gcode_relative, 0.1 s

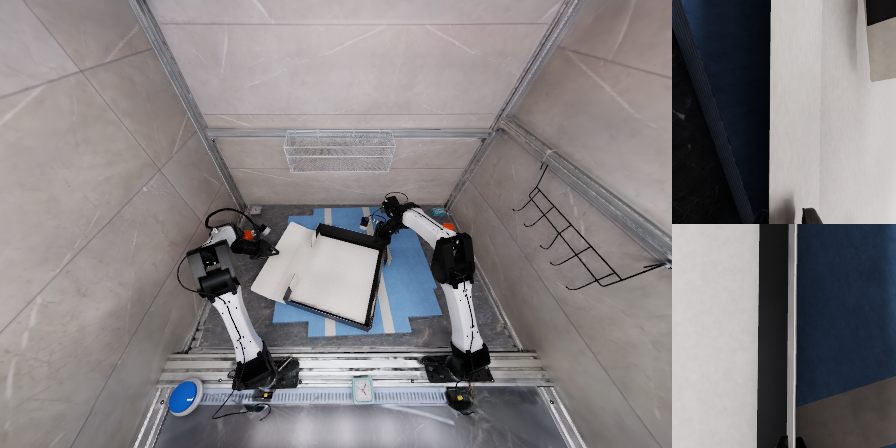R 475 -100 53, 6 44 -89, 94 -32 -10, 3. L 425 343 52, 17 -75 -64, -20 -66 73, 15. Camera -42 90 799, 64 -2 -77, -3 -100 0

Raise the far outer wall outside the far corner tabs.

T1 G91 G1 X0.0 Y0.0 Z0.0 A0.0 B0.0 C0.0 S0.0
T2 G91 G1 X-0.1 Y-0.1 Z-0.4
